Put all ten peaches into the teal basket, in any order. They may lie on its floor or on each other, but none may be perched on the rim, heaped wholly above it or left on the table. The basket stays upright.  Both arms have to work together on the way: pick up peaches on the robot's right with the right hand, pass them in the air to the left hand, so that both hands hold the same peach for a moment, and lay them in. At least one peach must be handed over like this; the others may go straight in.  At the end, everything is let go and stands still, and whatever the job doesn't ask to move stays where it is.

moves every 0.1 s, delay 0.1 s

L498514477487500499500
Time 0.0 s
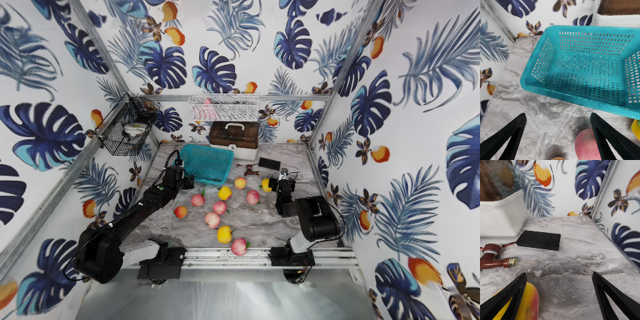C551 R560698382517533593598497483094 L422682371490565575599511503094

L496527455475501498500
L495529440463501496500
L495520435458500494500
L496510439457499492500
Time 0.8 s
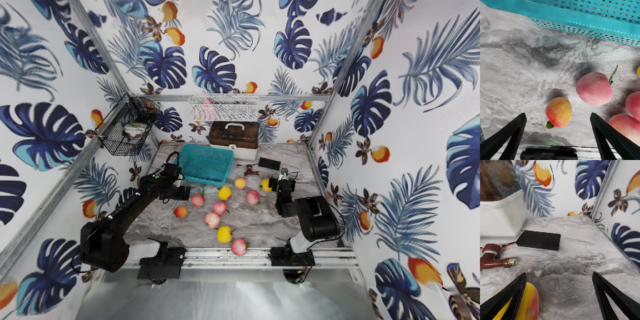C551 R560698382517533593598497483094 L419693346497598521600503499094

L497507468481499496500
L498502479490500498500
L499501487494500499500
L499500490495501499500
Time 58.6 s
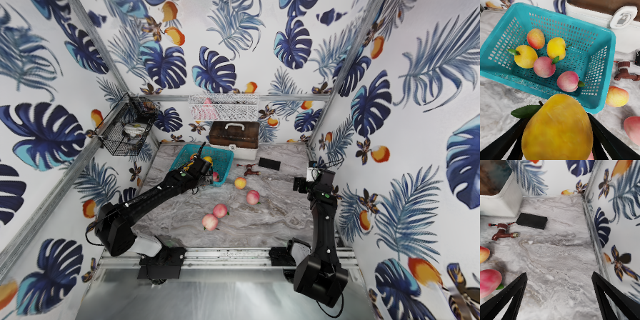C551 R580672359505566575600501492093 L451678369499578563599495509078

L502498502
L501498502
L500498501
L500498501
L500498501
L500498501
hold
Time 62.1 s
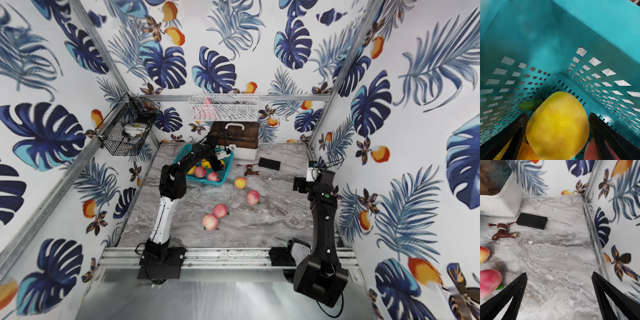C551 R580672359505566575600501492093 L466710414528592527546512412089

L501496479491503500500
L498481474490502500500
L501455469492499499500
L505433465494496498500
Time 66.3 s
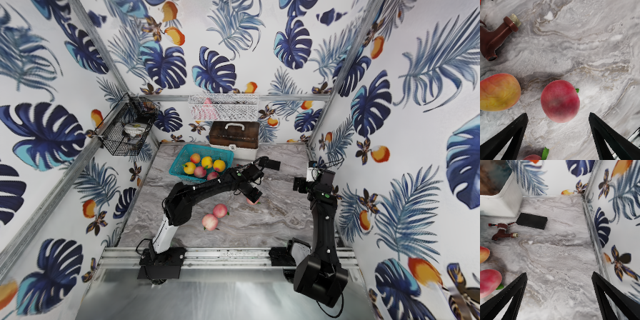C551 R580672359505566575600501492093 L516703356530593520569493428089

L508547503
L506525501499500501500
L504512500
L503507499500500500460
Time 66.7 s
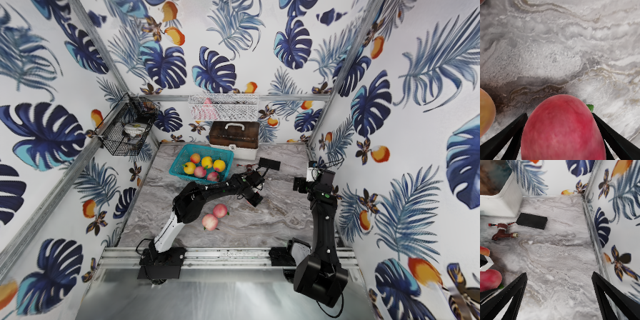C551 R580672359505566575600501492093 L518717357527595518569494428089

L502507499500500500460
L500507498499500501460
L500506497499500501460
L497505495498500502460
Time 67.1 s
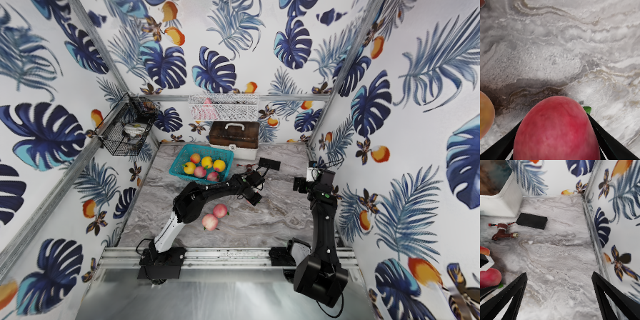C551 R580672359505566575600501492093 L518717357528594518569494428072

L495504494497500503460
L491491492496500505490
L487477490496499506490
L486452495498496504490
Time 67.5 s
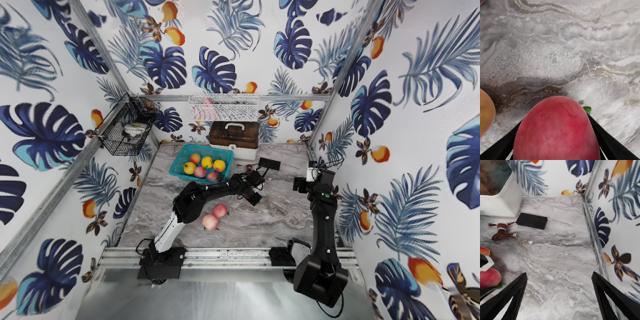C551 R580672359505566575600501492093 L517716356526595517569494428072

L486430501502492500490
L474418511509482494490
L460412517515473490490
L440427519517467489490
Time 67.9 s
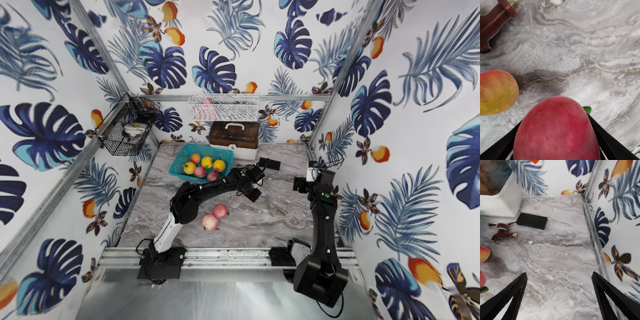C551 R580672359505566575600501492093 L514702357524595521575496434072

L427446524517464490490
L419467525516463492490
L418476524516463493490
L420476522516464493490
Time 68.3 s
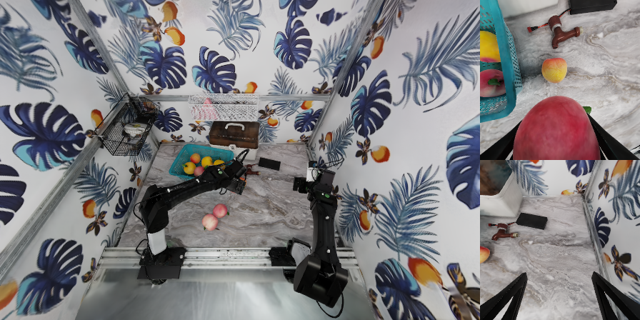C551 R580672359505566575600501492093 L490687361519589542593498462072

L422471521517465492490
L425470520516468493490
L427473518514472494490
L440479514510481496490
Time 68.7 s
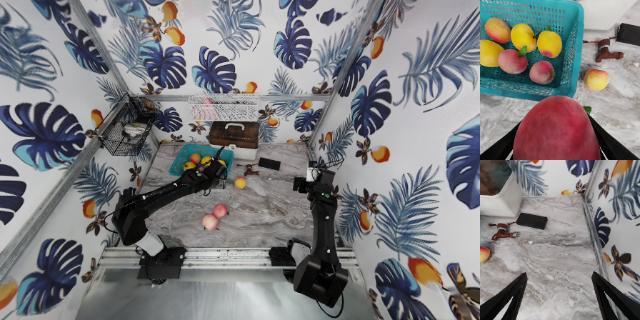C551 R580672359505566575600501492093 L463681367504581558600496498072

L452485509507488497490
L473489505505495498490
L488492502504498499490
L497493501
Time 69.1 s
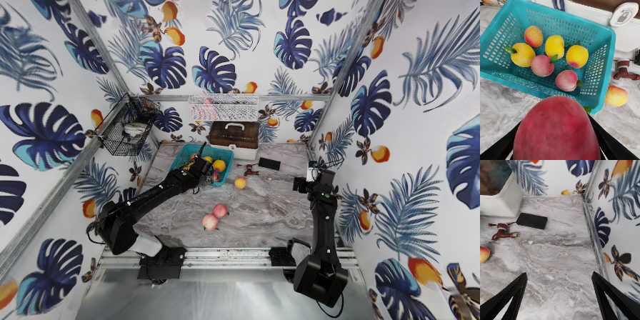C551 R580672359505566575600501492093 L451679369499579561599494509072

L499494500
L499494500
L498494500
L498494499
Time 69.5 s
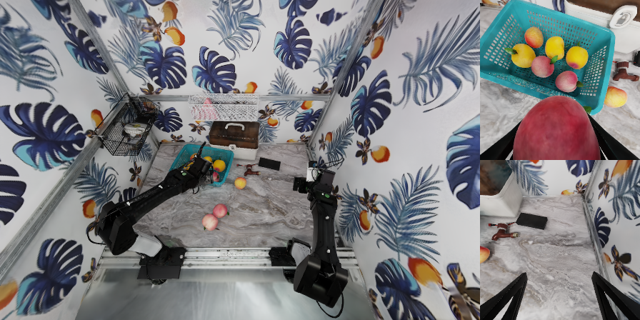C551 R580672359505566575600501492093 L451679369499579562599494509072

L498495499
L499496500
hold
hold
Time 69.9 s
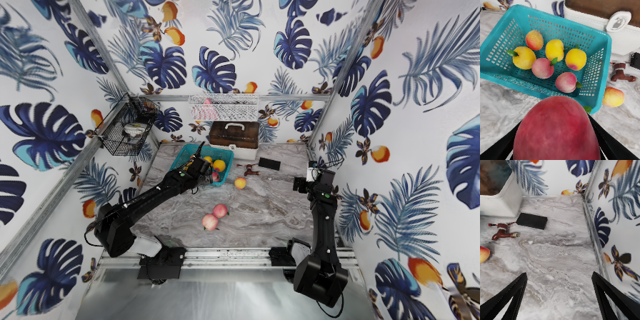C551 R580672359505566575600501492093 L451677369500577563599493508072

hold
L505504517499508501490
L511507533499515502490
L512514557498524503490
L516518573497530503490
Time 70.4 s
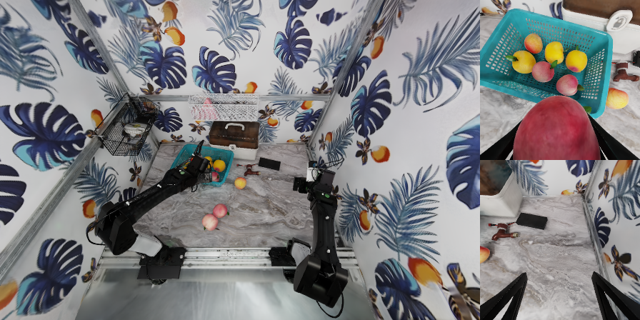C551 R580672359505566575600501492093 L450679374501578563600496503072

L515524581498530502490
L515528582499529501490
L515536564500521500490
L514542548501513498490
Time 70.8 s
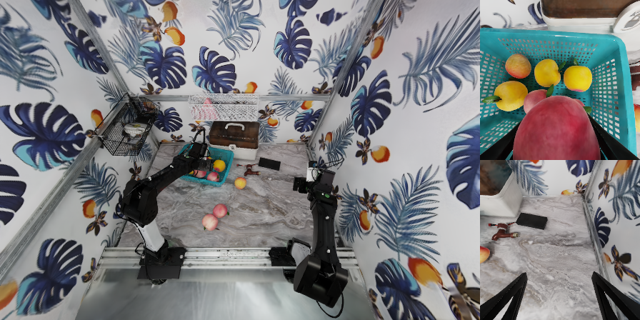C551 R580672359505566575600501492093 L449689399509581558598501482072

L513538527500508497490
L512531518500505496490
L510520511500503496490
L507515507499502497490
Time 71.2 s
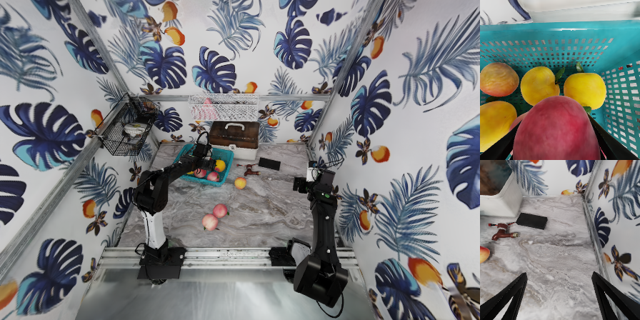C551 R580672359505566575600501492093 L451701407512582556597502475072

L505512503498502497514
L504513501497502498513
L503511498495502498512
L502510495494502499500
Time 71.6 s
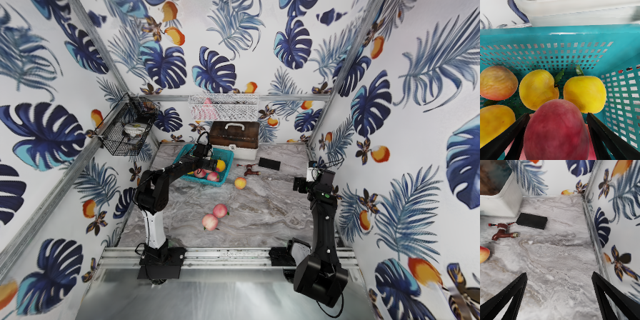C551 R580672359505566575600501492093 L451701407513581557597502475083

L499498487493501499500
L497486481491501500500
L498461476493499499500
L501435473497497498500
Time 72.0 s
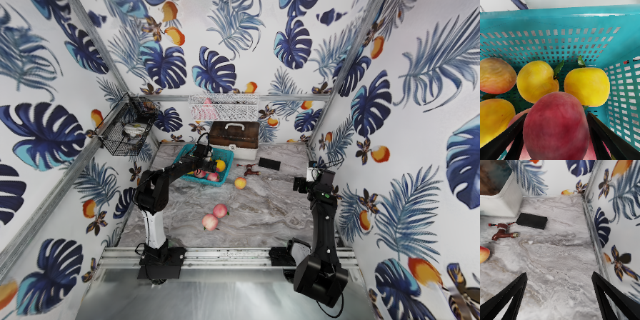C551 R580672359505566575600501492093 L450701403510586551597503475084

L518427471503492496500
L533434468506487496500
L551465462505480496500
L557491461504473496500
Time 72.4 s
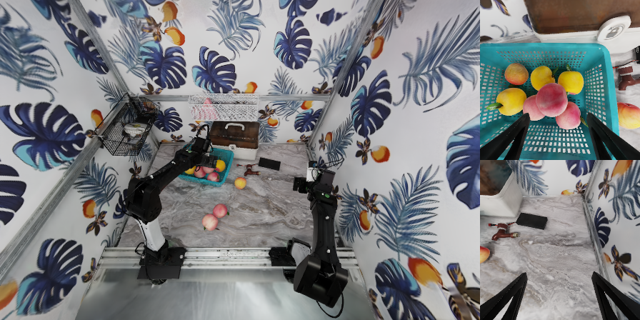C551 R580672359505566575600501492093 L457680397510581558598503480084

L554513461503468497505
L550523464504466497505
L545537467504465499505
L541546466503466501500
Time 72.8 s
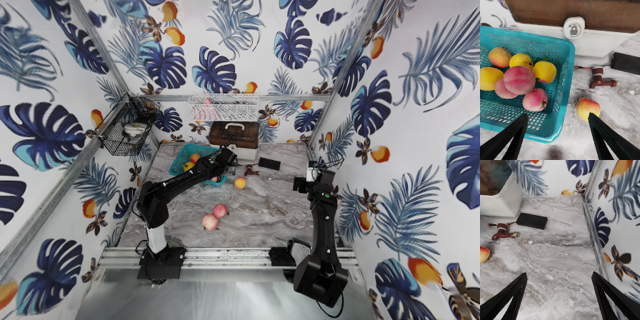C551 R580672359505566575600501492093 L482682381498577564600500503089

L540548469503469501500
L540546471503473502500
L533538478502482502500
L527530484501490502500
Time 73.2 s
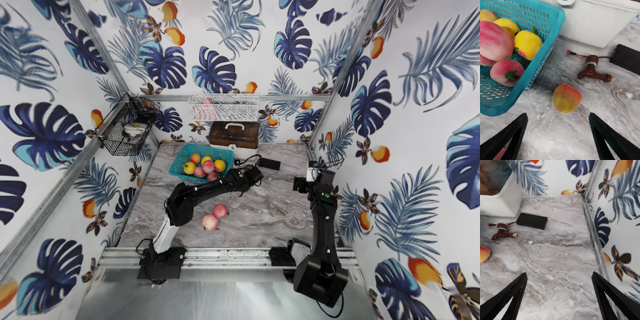C551 R580672359505566575600501492093 L501696371485575564597499523090

L508519490500494503500
L498510497500495503500
L492507500499495503500
L492508501499496504500
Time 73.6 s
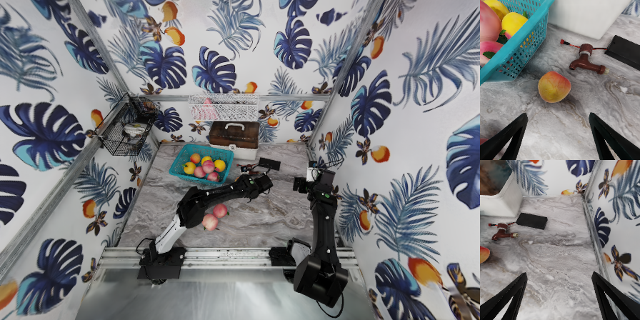C551 R580672359505566575600501492093 L505699368484575565597498525090

L493508501499496504500
L493509500499497504500
L494510500498498504500
L494508500498498503500
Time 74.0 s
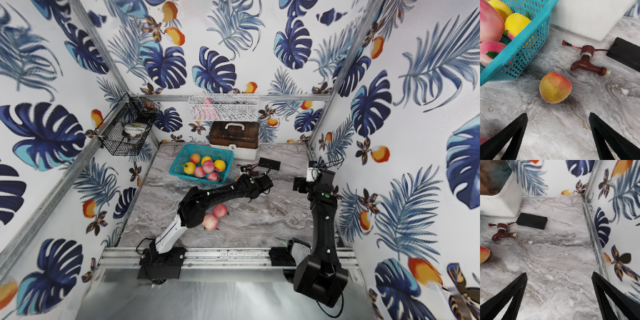C551 R580672359505566575600501492093 L505699368483574564596499527090

L496504500
hold
hold
L502498500
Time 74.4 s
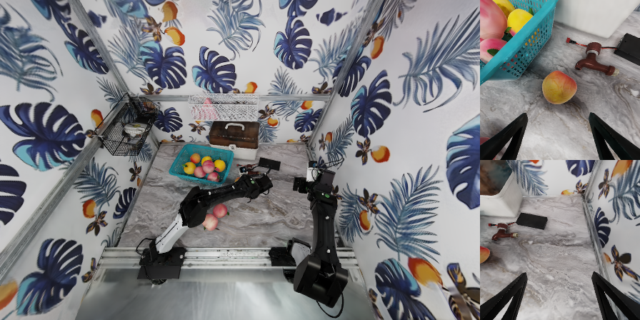C551 R580672359505566575600501492093 L504701368480575563596501529090

L502499500
hold
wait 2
L503510513502502498500
L505520525503503496500
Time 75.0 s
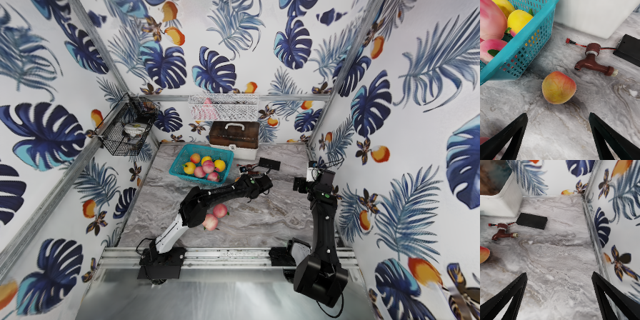C551 R580672359505566575600501492093 L504700369480575563596500529090

L497537537502503497500
L489549542500502500500
L487549534499502502500
L491542523497502502500
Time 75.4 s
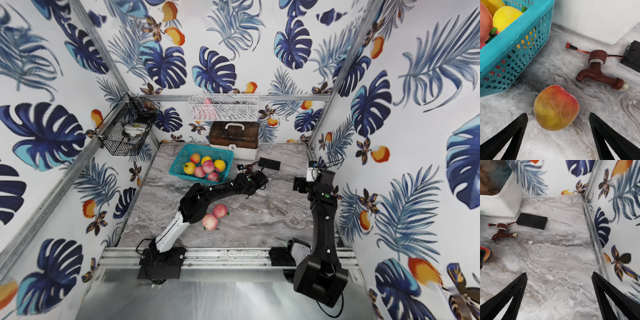C551 R580672359505566575600501492093 L500709379480573565595499530090

L498527509497503501500
L502516503498503500500
L504510499498504499460
L503509498497503499460
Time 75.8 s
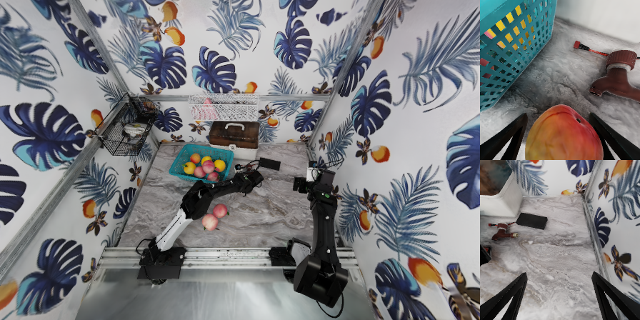C551 R580672359505566575600501492093 L497716385478573565595500532073

L502510495497503500460
L503509494496503500460
L501507493496503501460
L498506492495503502460
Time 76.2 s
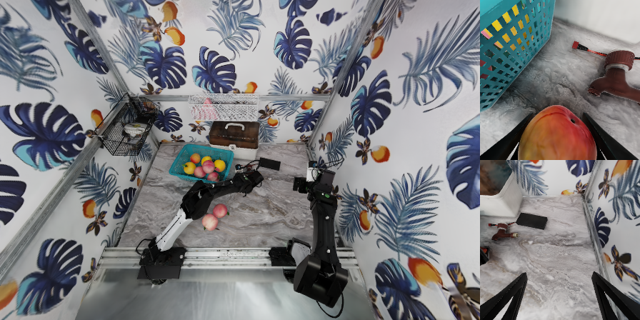C551 R580672359505566575600501492093 L497716385478573565595501531070

L495492488494502504490
L492478484493502506490
L496452483494503504490
L501428486496503501490
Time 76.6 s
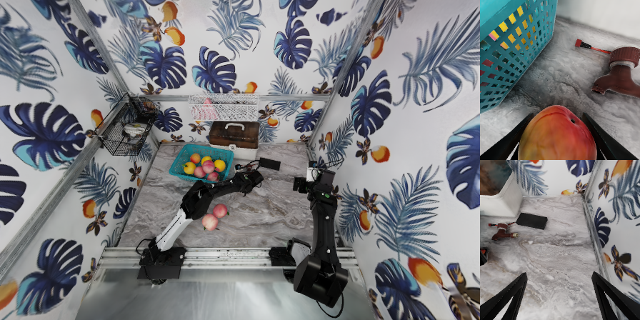C551 R580672359505566575600501492093 L495716383475574562595506531070

L500410489500507494490
L494401490503511489490
L468416486503514489490
L452435484502516490490
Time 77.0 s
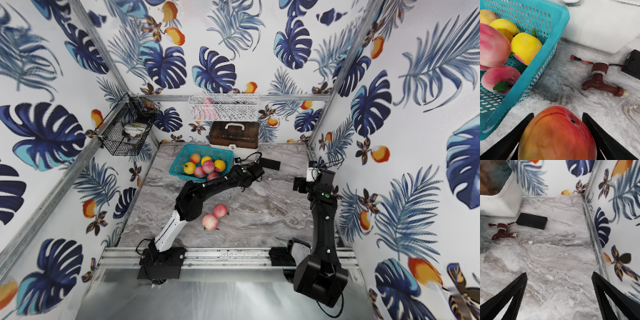C551 R580672359505566575600501492093 L494691379483575564597502523070

L436461485500515492490
L434473487500515493490
L436479486500515493490
L439479484501515493490
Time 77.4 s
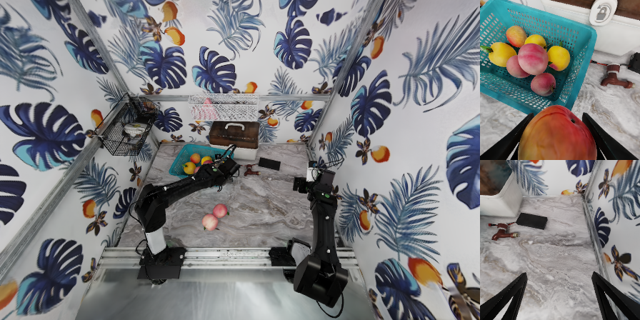C551 R580672359505566575600501492093 L466683373490578561599501515070

L451479488502510493490
L463481492503505494490
L485486497503504495490
L498493498502504496490
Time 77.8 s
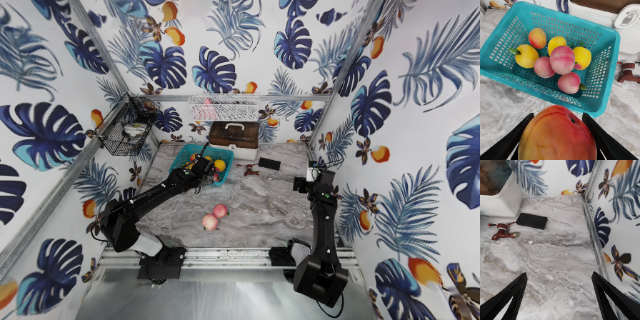C551 R580672359505566575600501492093 L450679369494579562599498512070

L505495499502504496490
L505493500503504496490
L505493500503503496490
L505492500503503496490
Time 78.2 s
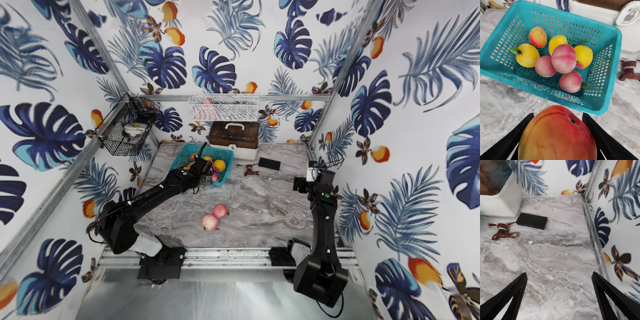C551 R580672359505566575600501492093 L450680369495579561599498510070

L504492501503502496490
L503493501503501497490
L501496501
hold
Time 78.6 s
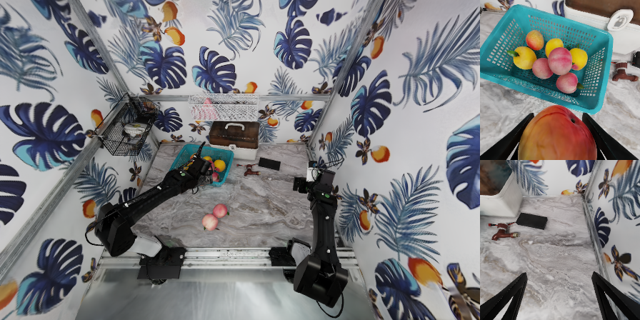C551 R580672359505566575600501492093 L451677369499577563599494508070

hold
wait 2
L498502513499503499490
L496504526499506497490
L487508545498507494490
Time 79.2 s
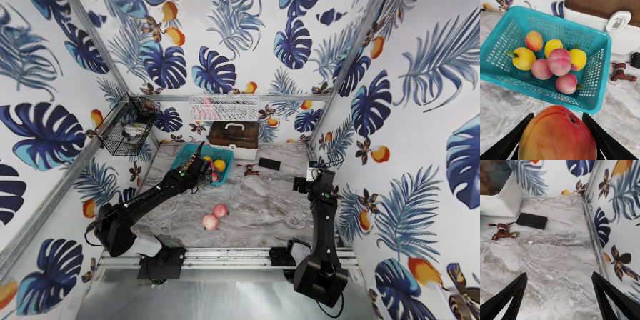C551 R580672359505566575600501492093 L449677372501578563599493508070

L483512558496507492490
L479512567496506491490
L479509569496506490490
L479508570497506489490
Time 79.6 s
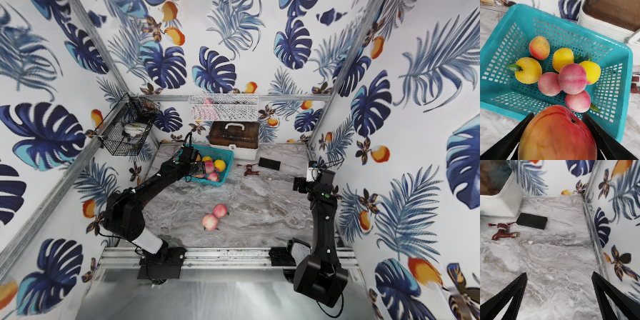C551 R580672359505566575600501492093 L439683387505581558599488509070

L479510570497505489490
L481519570498504490490
L484528568499503491490
L495538551499502494490
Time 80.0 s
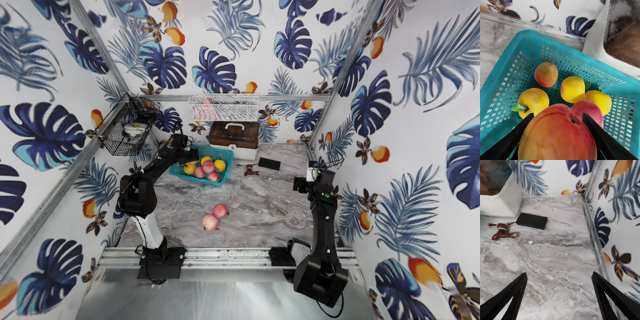C551 R580672359505566575600501492093 L428687411512581557597478511070

L503542537500502497490
L510535522
L511526517501502498490
L510517513
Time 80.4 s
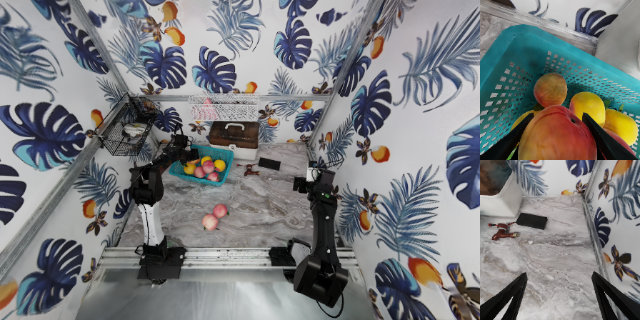C551 R580672359505566575600501492093 L425700421513582556596476512070

L509516508499502499490
L508515504498501499514
L507514501497501499513
L506512498496501500512
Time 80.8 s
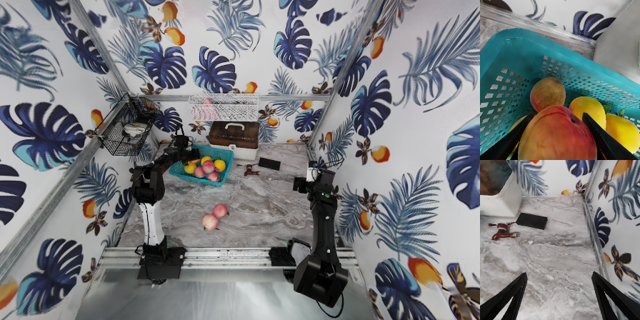C551 R580672359505566575600501492093 L426700422514581557596476511076

L505510496495501500500
L502498489494501500500
L499485483493501500500
L506471465492504502500
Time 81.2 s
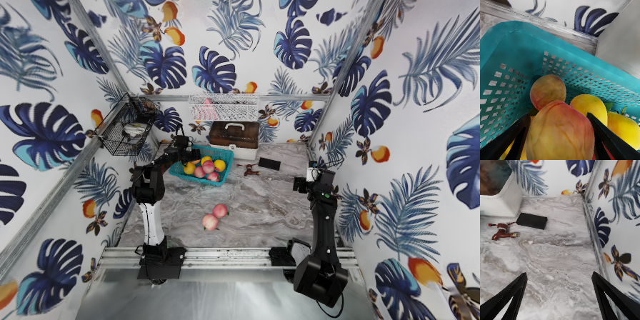C551 R580672359505566575600501492093 L426702421514583554596476512082

L515456450493506503500
L526456434490512506500
L535469423486517509500
L539488420481519511500
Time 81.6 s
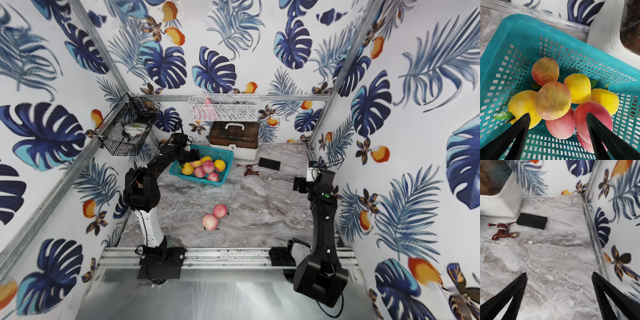C551 R580672359505566575600501492093 L430689408515586549598479506082

L537503417478519513500
L534508418477518514506
L532506420479517514506
L531506422481517514505
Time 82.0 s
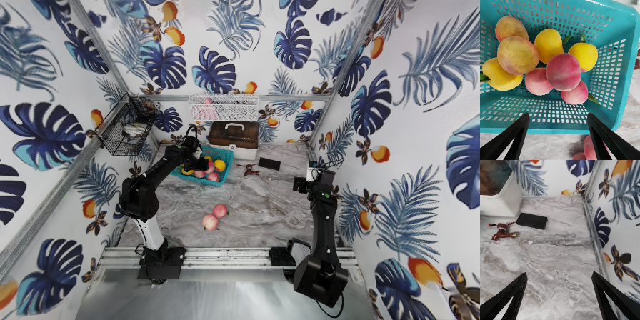C551 R580672359505566575600501492093 L447686383515595528598489485087

L530508422481517513500
L530513423481517513500
L530516425481516513500
L529517429484513512500
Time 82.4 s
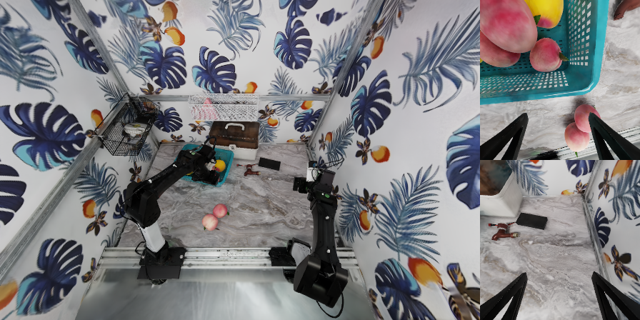C551 R580672359505566575600501492093 L461689361509599511593495465089

L529517432486510511500
L521516445490506510500
L514514457493503508500
L503511475495500507500
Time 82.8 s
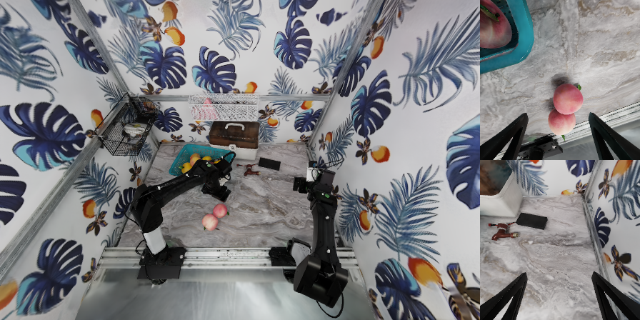C551 R580672359505566575600501492093 L472692344505600502588497452089

L495508487496497506500
L493505494497496505500
L493505495497497505500
L493504495497497505500
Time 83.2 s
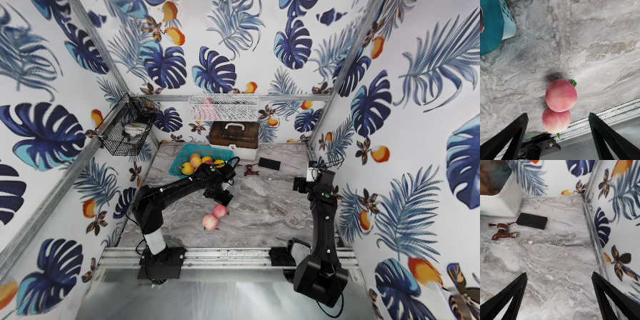C551 R580672359505566575600501492093 L473693341504600501587497451089

L493505495497498505500
L494504495498498504500
L495504496498499504500
L497504497498499503500
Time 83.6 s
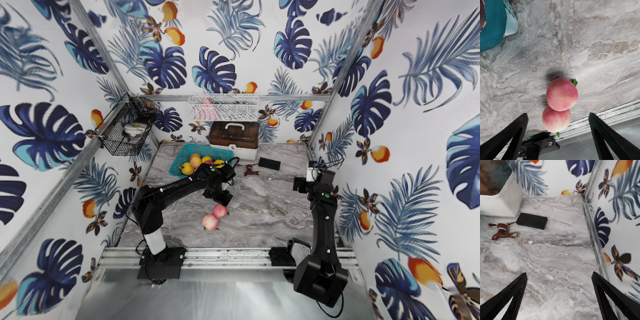C551 R580672359505566575600501492093 L472693340502600500588498453089

L498504498
L499502500
hold
hold
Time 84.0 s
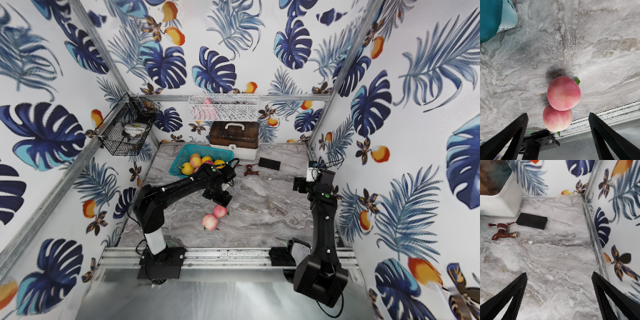C551 R580672359505566575600501492093 L471694340499600498589500454089

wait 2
L509513499503500496500
L516528498506500493500
L513548495505500494500
L513555496505500494500
L509545500504500495500
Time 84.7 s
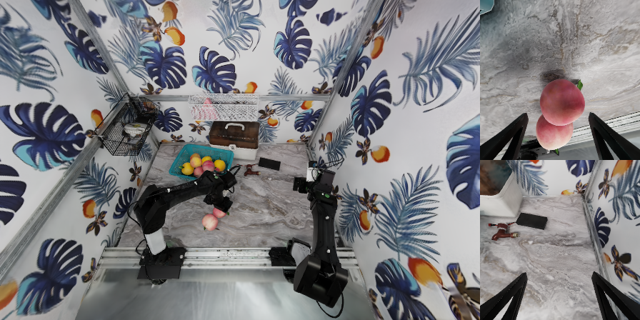C551 R580672359505566575600501492093 L471706336498600498588500453089

L506536502502499497500
L505523503
L503514501501500498500
L502507501501500499460
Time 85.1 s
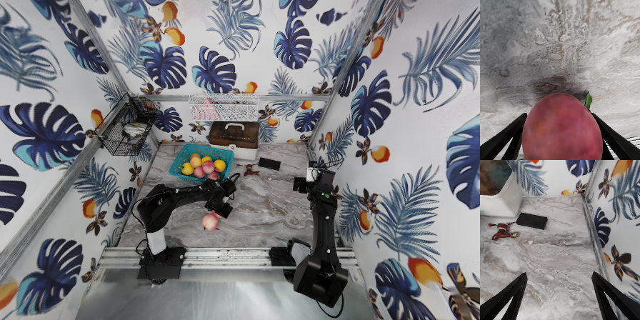C551 R580672359505566575600501492093 L471717335499600498589500454089

L502505500500500499460
L501503499500500500460
L500502499500500500460
L497500496499500501460
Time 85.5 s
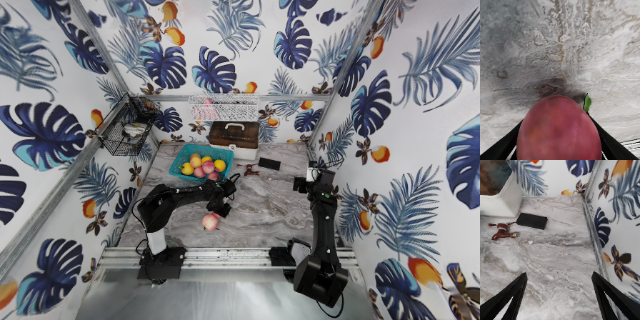C551 R580672359505566575600501492093 L471717335499600498589500454071

L495498494498500502460
L492482493497499503490
L489466492497499505490
L492440504504496501490
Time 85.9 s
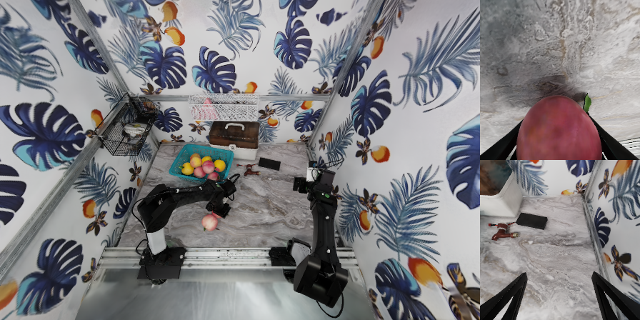C551 R580672359505566575600501492093 L469716333495600495589502454071

L497420517513494496490
L490413541528488488490
L482417558539482483490
L464434570542478483490
